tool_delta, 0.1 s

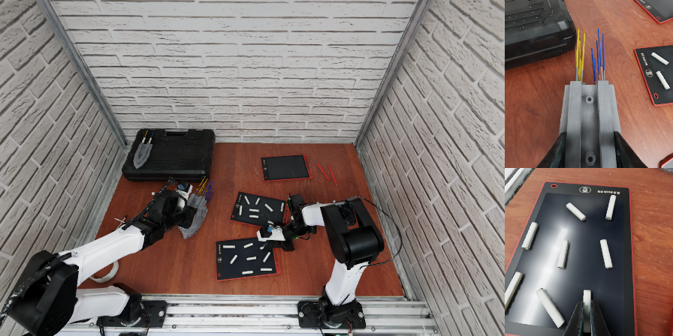R 59 890 352, -72 67 -18, -23 1 97, 5. L -223 800 455, 24 68 69, 94 0 -33, 42. Camera 910, 1 78 63, 100 -1 0

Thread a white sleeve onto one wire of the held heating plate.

R528505478498501502495 L521501479486505512458
